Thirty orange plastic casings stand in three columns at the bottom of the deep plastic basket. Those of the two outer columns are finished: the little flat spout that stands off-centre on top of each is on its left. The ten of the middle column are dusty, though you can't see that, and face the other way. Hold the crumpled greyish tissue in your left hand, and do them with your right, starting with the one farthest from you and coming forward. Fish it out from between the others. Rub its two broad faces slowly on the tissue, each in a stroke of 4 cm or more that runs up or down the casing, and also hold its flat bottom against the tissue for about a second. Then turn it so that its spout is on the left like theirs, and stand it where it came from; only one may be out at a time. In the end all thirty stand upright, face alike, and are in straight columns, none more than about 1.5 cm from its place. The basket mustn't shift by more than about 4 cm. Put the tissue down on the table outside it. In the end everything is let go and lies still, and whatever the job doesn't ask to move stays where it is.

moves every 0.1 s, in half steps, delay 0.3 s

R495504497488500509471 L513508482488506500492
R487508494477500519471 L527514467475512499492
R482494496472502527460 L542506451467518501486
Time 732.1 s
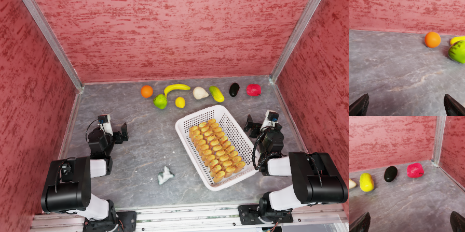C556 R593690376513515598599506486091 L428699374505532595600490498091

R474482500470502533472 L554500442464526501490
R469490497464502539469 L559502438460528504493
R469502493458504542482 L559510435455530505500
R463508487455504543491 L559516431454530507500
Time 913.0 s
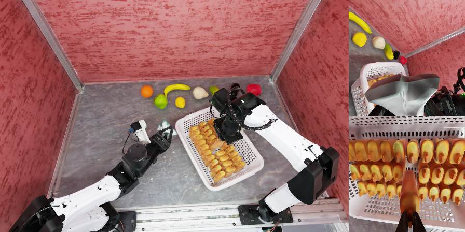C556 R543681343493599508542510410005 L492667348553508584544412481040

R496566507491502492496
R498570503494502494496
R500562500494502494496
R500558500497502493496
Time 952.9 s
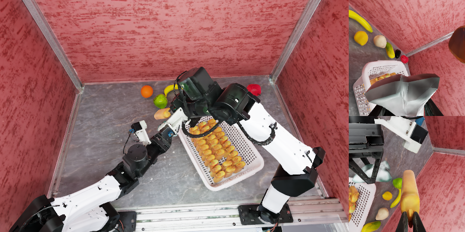C556 R492639347443571541440430539005 L492668348553510584545413481040

R504552498501500503496 L499494502
R516518489504500505496 L501494503
R521498485 L500484504505498496490
R524496484 L497488505502496497490
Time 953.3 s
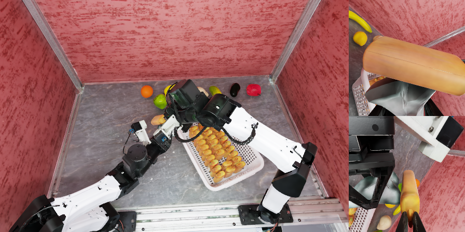C556 R489652349443572541440430539005 L492669347554511583546413482040

R525494482496500495496 L494492506502494497490
R526496481494500494496 L494496506
R529498480494500491496 L492502505
R530496478494500491496 L492504505
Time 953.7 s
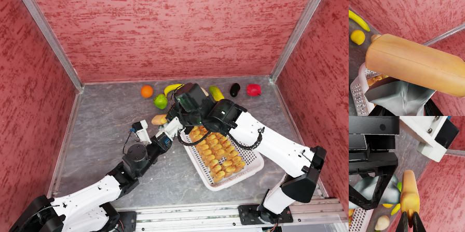C556 R490649348440568543443427537005 L493666347555508583544413479040

R533490476494500491496 L492504505
R536488475494500491496 L492504505
R537488474494500491496 L495504504
R537490474492500490496 L497504501
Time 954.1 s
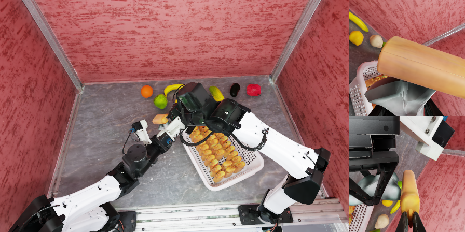C556 R492647347440568543443426537005 L493666347555507583544413479040

R536492475492500490496 L500504500
R536494475492500490496 L501504498
R539494475491500488496 L503506499
R540492473489500487496 L503504499
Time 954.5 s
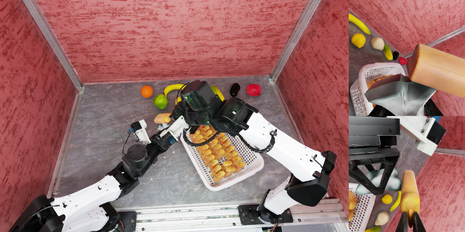C556 R494643345440567543444426537005 L492666348553507585544413480040

R540482473486500480496 L503504499
R539476475482500475496 L502504497
R519494488483500478496 L505504496
R502528501485500479496 L508504495499506502490
